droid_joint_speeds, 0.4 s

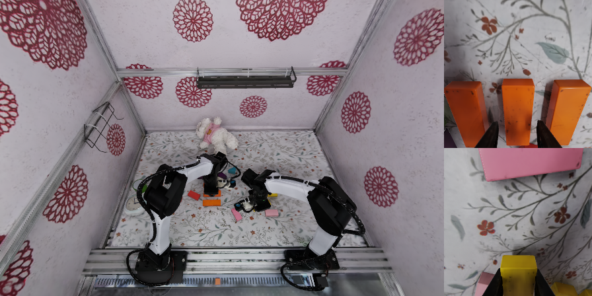R joints 42 102 61 -51 -1 -67, 219 -109 33, -1 -1 -100, 95 31 -1, 29. L joints -33 115 79 -56 1 56, 300 109 32, -2 1 -100, -100 0 2, 41. Camera -128 52 887, 64 0 -77, -1 -100 -1

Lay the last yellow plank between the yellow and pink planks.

[-0.11, -0.10, 0.15, -0.24, 0.00, 0.09, 0.76, 0.17, 0.10, 0.39, -0.28, -0.01, 0.17, 0.49]
